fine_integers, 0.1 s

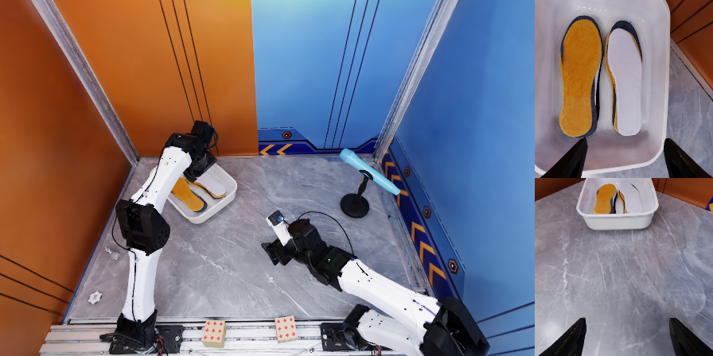R 245 -73 154, 60 56 -57, 68 -73 0, 75. L 511 194 187, 44 18 -88, 70 -68 21, 71. Camera -129 -56 878, 65 0 -76, -1 -100 -1
24521,-7296,15407,-23497,-9180,-12224,7501,51079,19443,18709,27638,12440,7670,7102

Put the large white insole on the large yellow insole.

24517,-7291,15435,-23479,-9190,-12232,7558,51206,19443,18528,27705,12422,7624,7118
